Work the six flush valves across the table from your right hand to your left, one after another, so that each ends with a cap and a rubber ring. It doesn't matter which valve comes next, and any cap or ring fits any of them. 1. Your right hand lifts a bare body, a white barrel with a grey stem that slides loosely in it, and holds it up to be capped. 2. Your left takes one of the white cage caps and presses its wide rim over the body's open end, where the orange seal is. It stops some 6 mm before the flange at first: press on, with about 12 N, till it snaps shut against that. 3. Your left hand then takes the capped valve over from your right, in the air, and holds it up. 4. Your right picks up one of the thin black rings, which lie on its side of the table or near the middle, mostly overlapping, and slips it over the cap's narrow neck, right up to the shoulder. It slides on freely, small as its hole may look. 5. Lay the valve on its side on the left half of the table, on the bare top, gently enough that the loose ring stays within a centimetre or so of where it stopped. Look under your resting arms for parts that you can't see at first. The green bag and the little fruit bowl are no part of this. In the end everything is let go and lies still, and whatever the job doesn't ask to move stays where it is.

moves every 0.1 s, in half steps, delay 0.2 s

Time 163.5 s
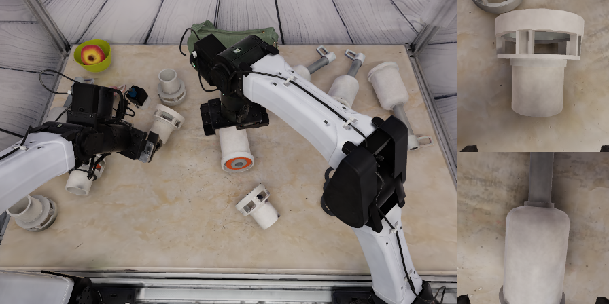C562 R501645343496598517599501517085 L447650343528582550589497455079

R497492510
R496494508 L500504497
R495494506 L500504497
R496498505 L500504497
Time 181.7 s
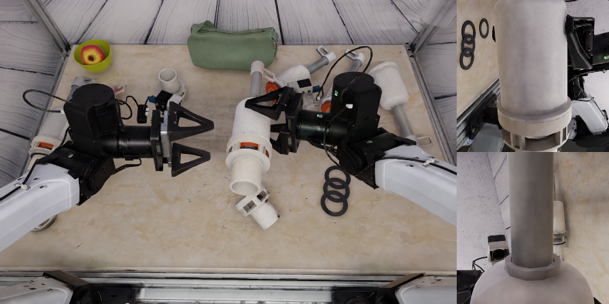C562 R507617335410524535519596481070 L490611315599511505511401512085

L501508484494506499500
R500506500 L500510493494502502500
R500508500 L499508498
R500508500 L500502503
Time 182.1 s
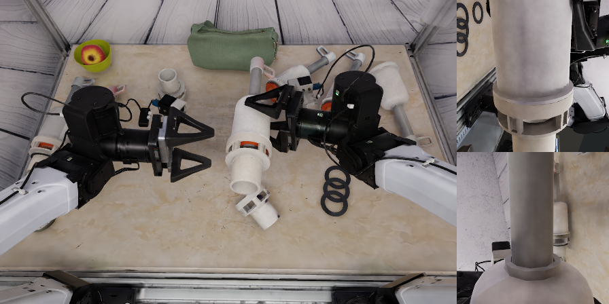C562 R507616335409522535518597484070 L491611311600510498510401512085

R500508500 L501500504
R500508500 L501498504
R500508500 L501498504
R500506500 L501498504
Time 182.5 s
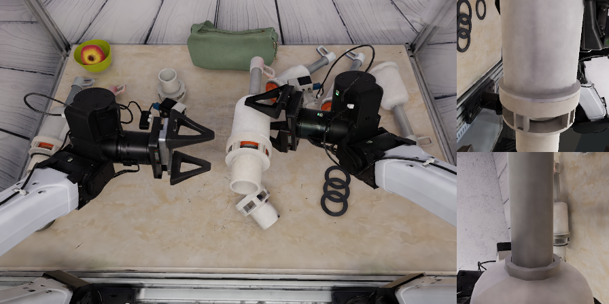C562 R507616335409522535518597484070 L491612311599510498511402515085

R500504500 L501498504
L501496504
L501498504
L501498504
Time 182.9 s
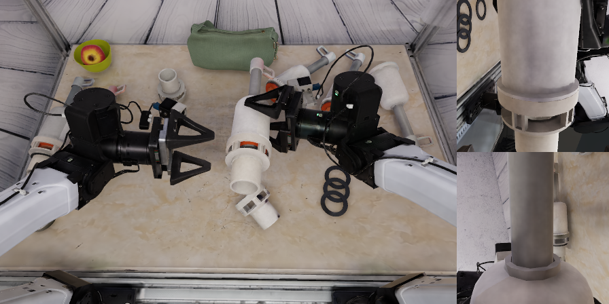C562 R507616336409523535518597483070 L491612311599510498511402514085

L500496503
L500496503
L501496502
hold
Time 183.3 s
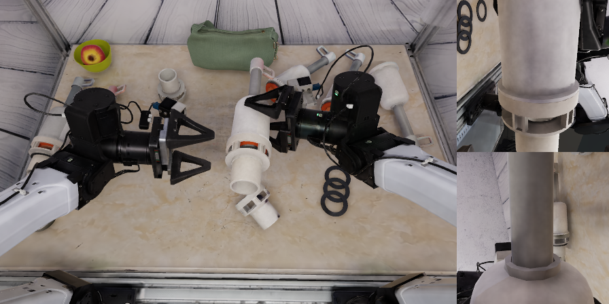C562 R507616336409523535518597483070 L491612311599511499511402514085

hold
hold
L511504517502502499500
L521510534
L536518553502504499500
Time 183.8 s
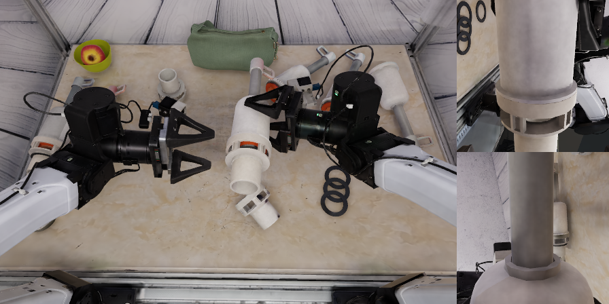C562 R507616336409523535518597483070 L491611311599511499511402514085

L543522563502506499500
L554514557
L560506550505500496500
L563502530505498496500
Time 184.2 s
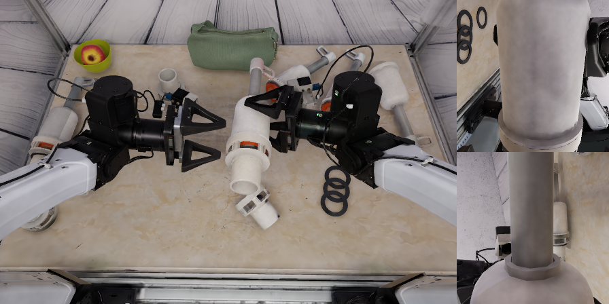C562 R507616336409523535518597483070 L496614319599511496511402514085

L563504520503496498500
L551506514
L540506510
L522506509499496498500
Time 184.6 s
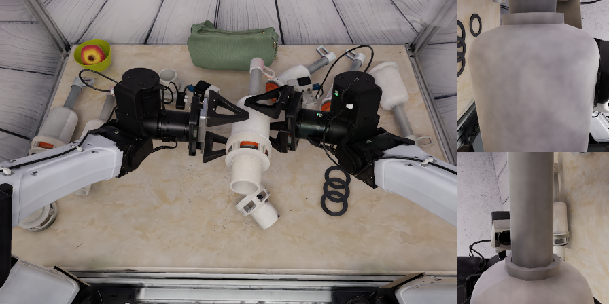C562 R507616336409523535518597483070 L506615323599511495511401512085

L508506507
L503506508
L500508507
L500508507
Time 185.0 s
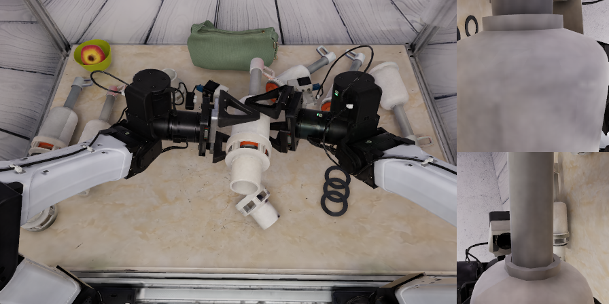C562 R507616336409523535518597483070 L510614322599510496511401511085

L502508506
L502508506
L502508506
L501508504497500500469
L500506503498500501469
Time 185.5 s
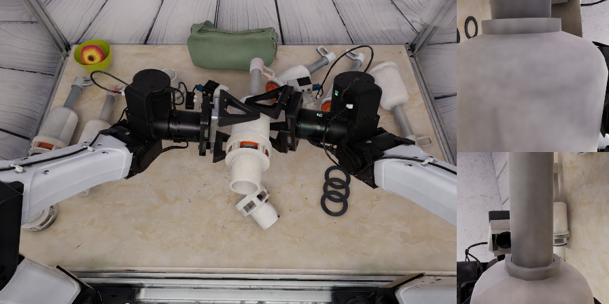C562 R507616336409523535518597483070 L510614323599510496510401511085

L500498500502502499482
L497496500502502499483
L497496500502502499483
L499496498502502499483
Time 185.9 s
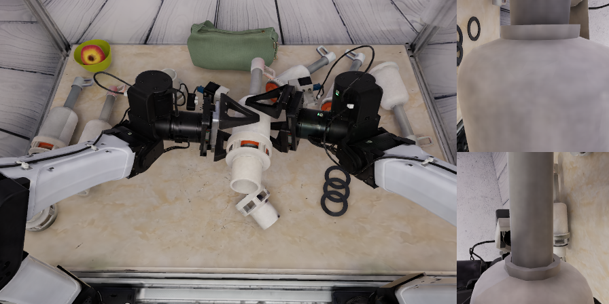C562 R507616336409523536517597483070 L510616323599511496511401513071

L500496497
L500496497
L499496498
L500496497
L500496497
L500496497
L500496497
L500496497
L500496497
L500496497
L500496497
L500496497
L500496497
R500500500500500497516 L500496497
R500500500502500499516 L500496497
R500500500500500500514 L500496500
R498492501 L499500506
R498492501 L499502508501494502490
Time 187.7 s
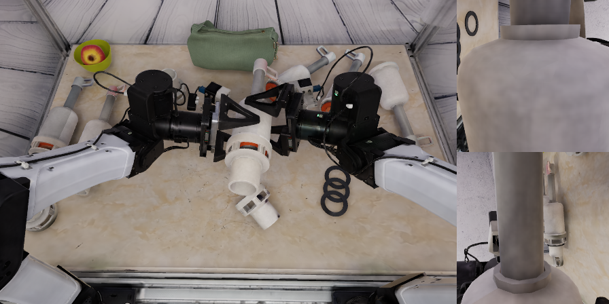C562 R507617336410524535519597482085 L510615322599510493511401513071

R500492503 L499502508501494502490
R523486487501498502500 L499502508501494502490
R547480472501494502500 L500502507498494501490
R564476459498492501500 L499502506
R575482450498492501500
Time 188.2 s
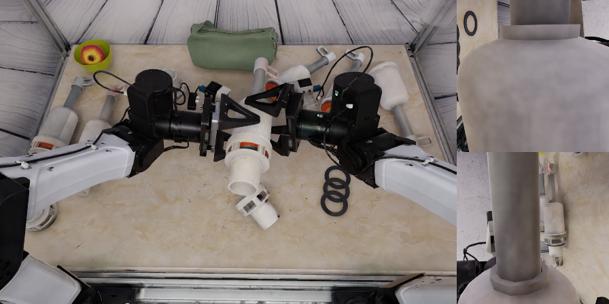C562 R508617335410524535519597482085 L510615322599510493510401512071

R564496452494492499500
R553510454490492500500
R552556436479484476493 L479518509489488518490
R556600415468476451493 L457534520482478536490
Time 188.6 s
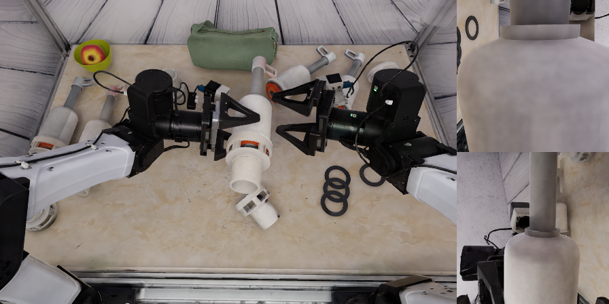C562 R520610332410522537518597486085 L510615323599510495511401512071

R574620396466464423495 L427536536474464555490
R590620384468456406500 L404530548471456565490
R606620399471460396500 L394524553468454567490
R617620409472464391500 L392530550463454566490
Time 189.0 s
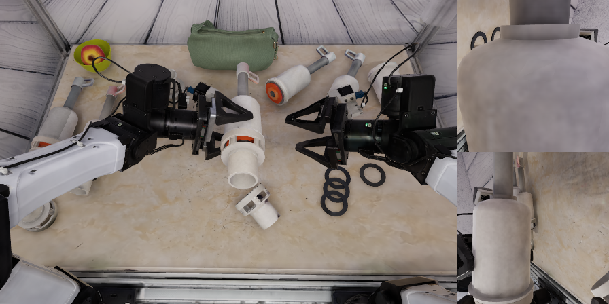C562 R529620325415545529541589481078 L505618328597525505524405522072

R618612420476468393500 L393536544453456564490
R620602433480472392500 L393538541448458560490
R620596439482474393500 L418522550460466543490
R616590444482476393500 L440506553473474528490
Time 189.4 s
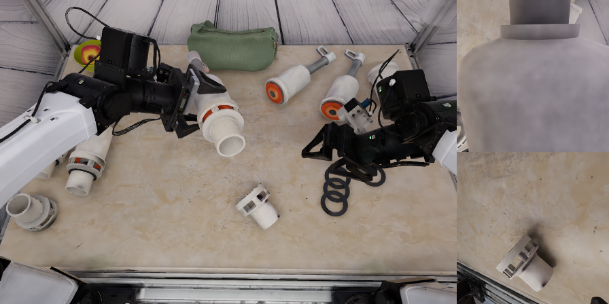C562 R544636315445583514581556484078 L491614340582552524540418540072

R590584444479482416500 L465508527481486517490
R567578439477486437500 L481510505484494509490
R545554450480494460500 L489520488486498505490
R530532467485498477500 L492524486485500504490
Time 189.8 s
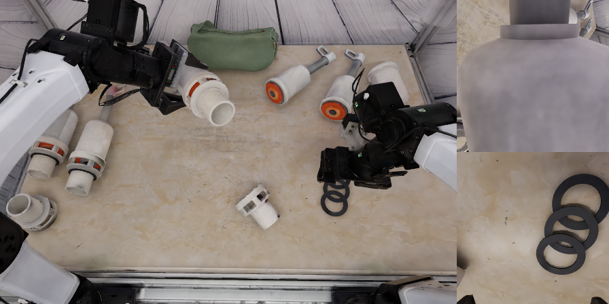C562 R557649309486599506599515494078 L483611350571564530544427552072

R521518479489500486500 L494520489490500503490
R514514479488502491500 L496520491490500503490
R511514479488502494500 L495516494491500502490
R509514478488502494500 L498514497493500500490
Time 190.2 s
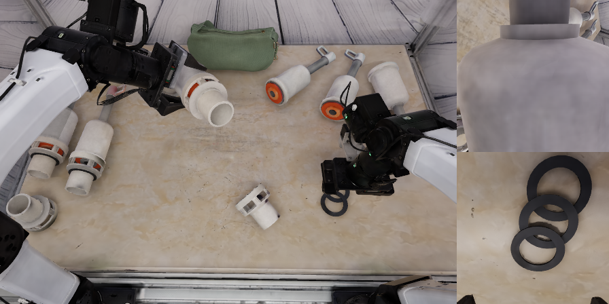C562 R561653307496600503600504496078 L483612349570566529545429554072

R509512478489500496500 L499508498
R507508482492500496500
R505504486494500499500
R501502492
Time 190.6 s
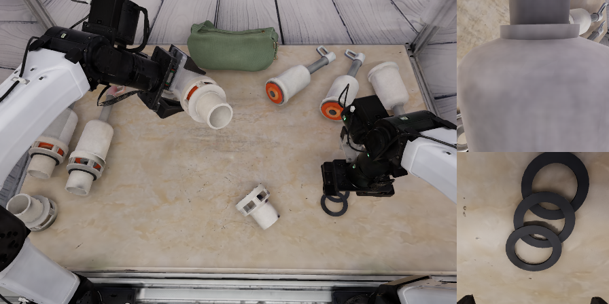C562 R562654306498600501600502496078 L482614348569567527545431557072

R501500494
hold
hold
hold
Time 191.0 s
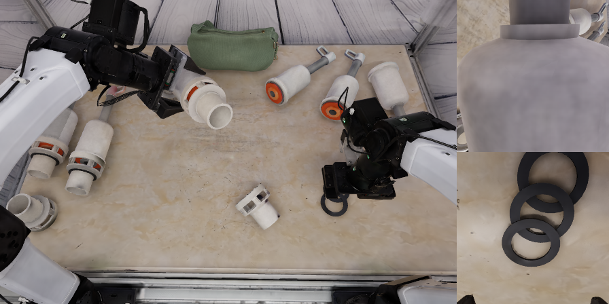C562 R562655304499600499600501496078 L482614348569568527545431557072

hold
hold
hold
R495524514506500501500
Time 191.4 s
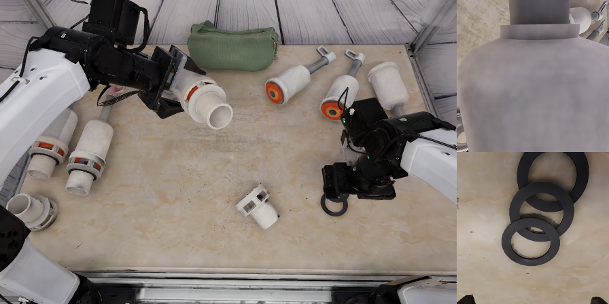C562 R562654304499600499600501496078 L482614348569567527545431557072

R492548526510500503500
R492574529511500504500
R491586534514502505500
R492572526511500504500
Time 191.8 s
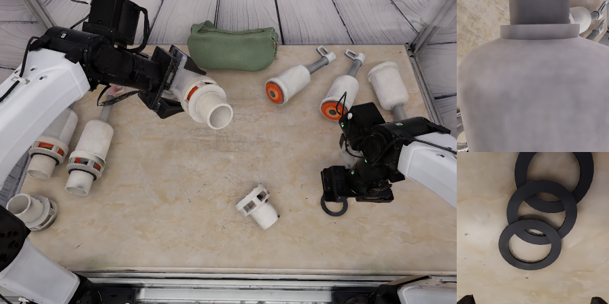C562 R563659303499600498600501496078 L482614348569567526545431557072

R494554522508500501500
R495534519507500502500
R497526515
R498520504501500502500
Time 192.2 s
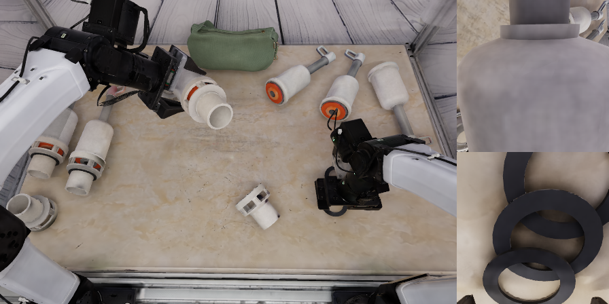C562 R562670303499600498600500496078 L482614348569567526545431557072

R501516494497500500500
R500512497
R500508497
R499508498
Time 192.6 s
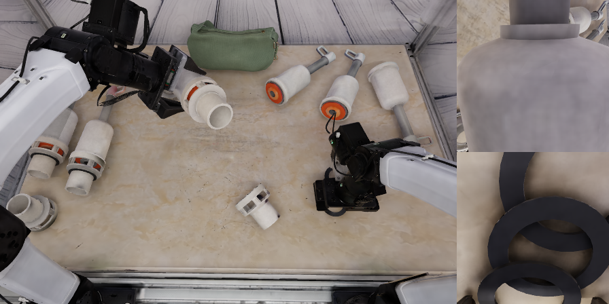C562 R562673303499600498600501496078 L482614348569567526545431557072

R499508498
R500508500
R500508500
R500508500498500501469
R500508497497500500469
R502508496497500500483
R502508496497500500484
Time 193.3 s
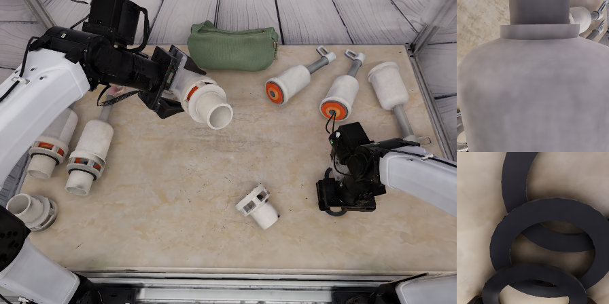C562 R562673303499600498600501496064 L482614348569567526545431557072

R502508496497500500484
R502508496497500500484
R502508496
R502508496
R502508496
R502508496
R502508496
R502508496
R502508496
R502508496
R502508496
R502508496
R502508496
R502508496
R502508496
R505480486493500498490
R506452475488500497490
R493412480492500499490
R475376497502498503490
R435356524528494514490
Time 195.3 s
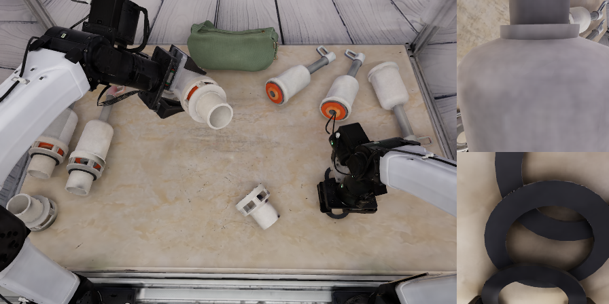C562 R563671301500600494600500497063 L482614348569567527545431557072

R403356534541492521490
R383364531545490526490
R377366533546490528490
R378366535549490528490
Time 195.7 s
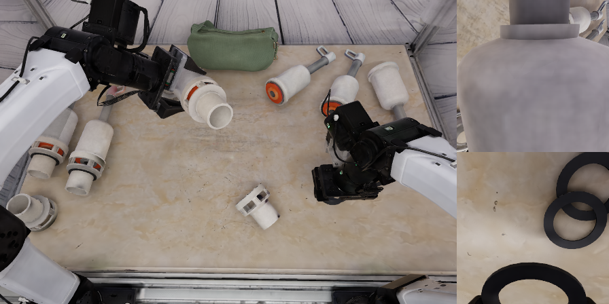C562 R552652305494600507600505504063 L482614348569567527545431557072

R378360538552490528490
R377354543554490532490
R378348551557490532490
R376344552560490532490
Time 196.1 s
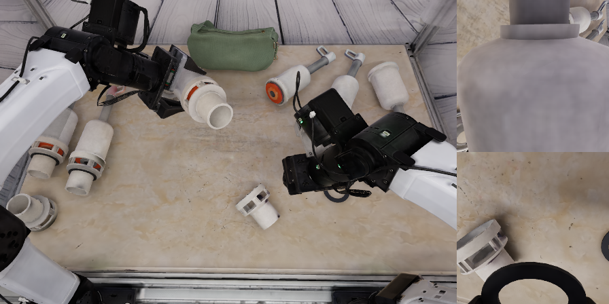C562 R532635308481595525597515519063 L482614348569567527545431557072

R373344551560490532490
R376356552554490532490
R383364554551490531490
R416394551538496527490
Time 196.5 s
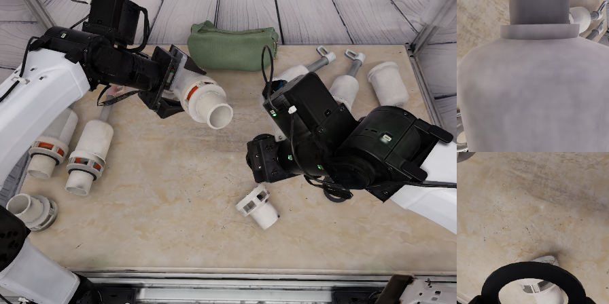C562 R512617313465583543592521534063 L482614348569567527545431557072

R443420544527498519490
R470440533519502515490
R483448523517502512490
R489450518515502513490
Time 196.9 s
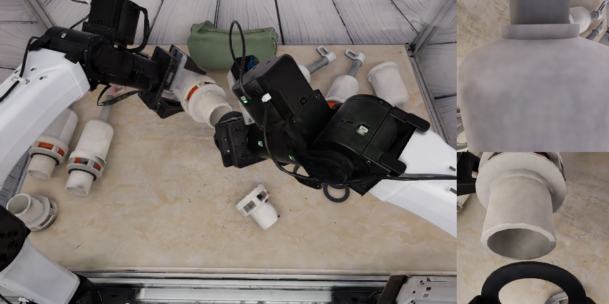C562 R500608318457575551588523541063 L482614348569567527545431557072

R489448518515502513490
R489450516515502513490
R489450516514502512490
R491454514513502510490
R494464509512502509490
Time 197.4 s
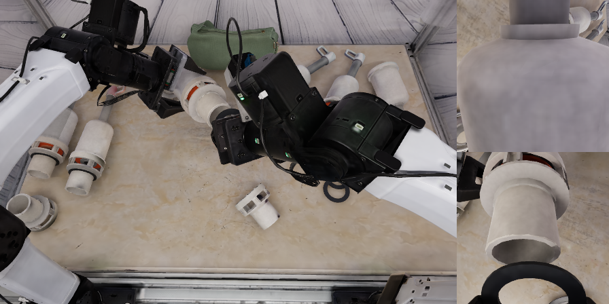C562 R499607319456574552588523541063 L482614348569567527545431557072

R498482504506502505490
R502494499
R504498495
R504500495
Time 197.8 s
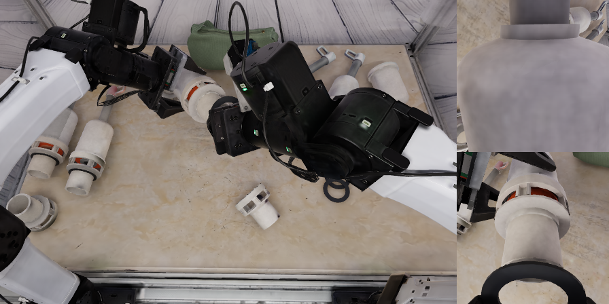C562 R497602321454569556588525542063 L482614348569567527545431557072

R504500495
R502502496
R502506496
R500508497
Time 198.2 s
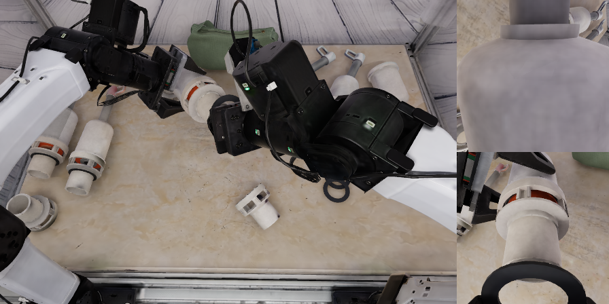C562 R497601321453568557587525542063 L482614348569567527545431557072

R500508497
R500508497
R502506499
R502506499
hold
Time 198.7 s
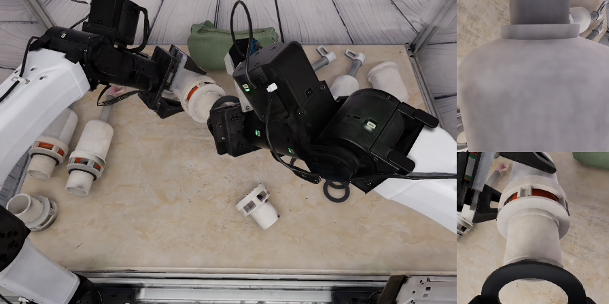C562 R497601321453568557587525542063 L482614348569567527545431557072

hold
hold
hold
hold
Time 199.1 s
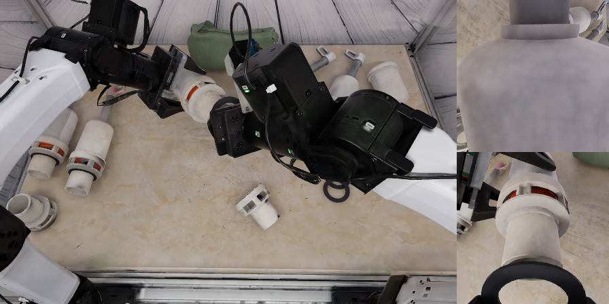C562 R497602321454568556587525542063 L482614348569567527545431557072

R491516502484488499490
R481532502470478497490
R475530527477482500490
R473520553493490500490
R480512530504496505490
R484494509513500510490
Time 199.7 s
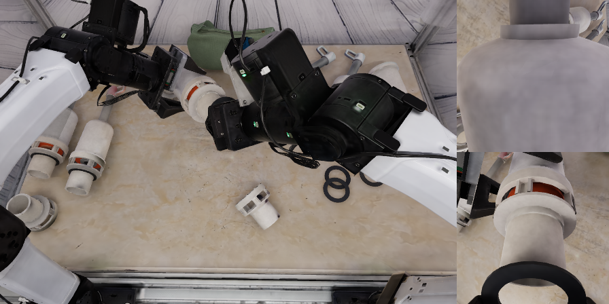C562 R496605323452573548586528543063 L482614348569567527545431557072

R488506494506500505490
R495518486499500498490
R491516492
R489518498499500498490
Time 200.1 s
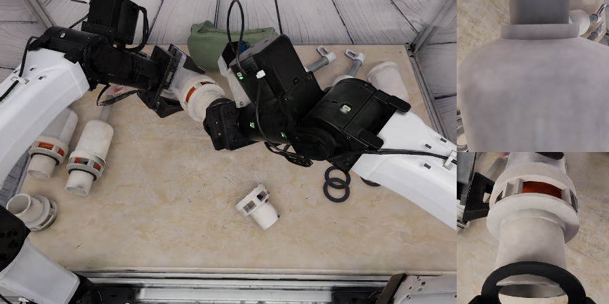C562 R495607324450572549585529544063 L482614349569567527545431557072

R486508508512502506490
R481498517525506516490
R481496525532508519490
R480492530535508519490
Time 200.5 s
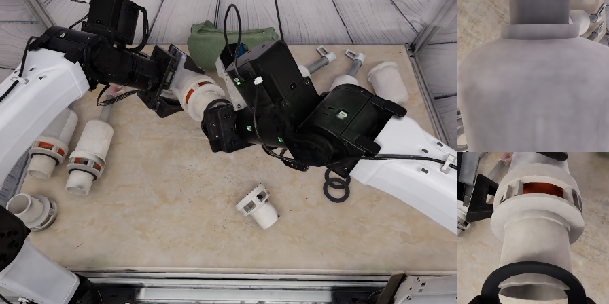C562 R494607324449569551585529545063 L482614349569567527545431557072

R478492537533508517490
R477492543533508517490
R478490540531506514490
R479490539530506513490
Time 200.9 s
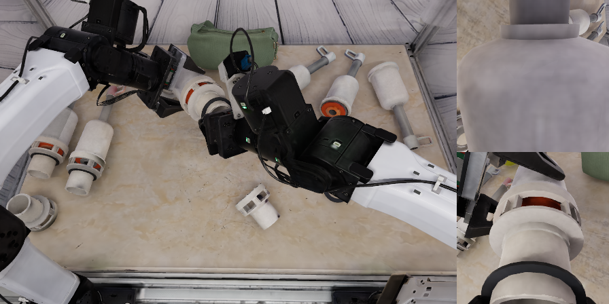C562 R492609327447557562584529545063 L482614348569567527545431557072

R479476541539510518490
R475466547550512522490
R478490537533508513490 L496504501
R482516529513502500490 L496504501
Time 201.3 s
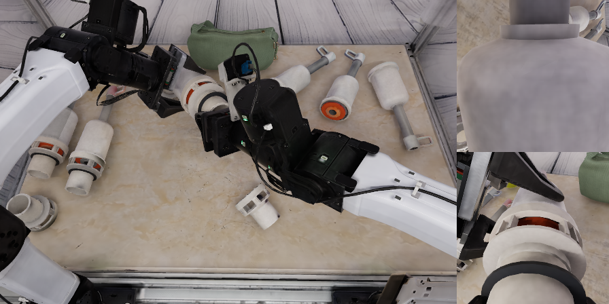C562 R490609332446545571584528546063 L482613348570566526544431557072

R487514523 L496504501
R492510516 L497504500
R491504512
R490504510
